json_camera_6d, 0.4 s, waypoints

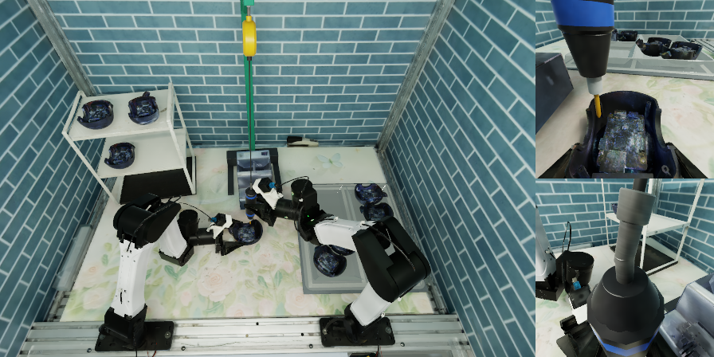R -53 71 854, -91 -15 38, 36 -74 57, 33. L -92 188 957, 97 -3 26, 19 77 -61, 76. Camera 896, 1 -62 -78
{"right": {"position": [-0.053, 0.071, 0.854], "rotation": [-0.197, -0.660, -0.725, 0.358, -0.737, 0.574], "gripper": 0.033}, "left": {"position": [-0.092, 0.188, 0.957], "rotation": [0.178, -0.638, -0.749, 0.188, 0.769, -0.610], "gripper": 0.076}}

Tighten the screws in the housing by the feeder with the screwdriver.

{"right": {"position": [-0.050, 0.071, 0.851], "rotation": [-0.195, -0.646, -0.738, 0.355, -0.748, 0.561], "gripper": 0.020}, "left": {"position": [-0.094, 0.187, 0.960], "rotation": [0.184, -0.654, -0.734, 0.199, 0.756, -0.623], "gripper": 0.064}}
